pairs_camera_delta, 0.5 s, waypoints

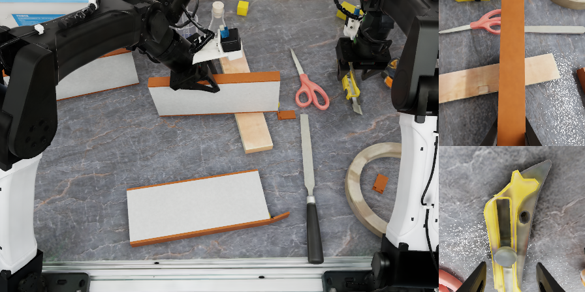R 309 -166 916, -1 49 87, 100 -1 2, 52. L -12 -125 786, 61 39 69, -1 87 -49, 22. Camera 727, 2 -50 -87

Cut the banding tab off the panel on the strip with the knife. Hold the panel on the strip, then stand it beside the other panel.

R: position x=+0 y=-4 z=-11 rotation rx=-0.3 ry=-0.1 rz=+0.0 grip=+1 | L: position x=-11 y=+21 z=+18 rotation rx=-4.1 ry=-4.0 rz=+1.2 grip=-22
